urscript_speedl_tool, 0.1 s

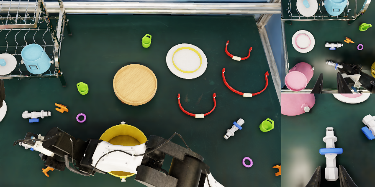R -260 849 201, -74 65 19, 25 0 97, 33. L -336 628 283, -1 94 33, 100 0 3, 24. Camera 866, 4 90 43, 100 -5 0

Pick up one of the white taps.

speedl(in_tool([0.000, 0.000, 0.000, 0.00, 0.00, 0.00]), a=5) # right
rq_move(241) # right
speedl(in_tool([0.000, 0.000, 0.000, 0.00, 0.00, 0.00]), a=5) # left
rq_move(190) # left
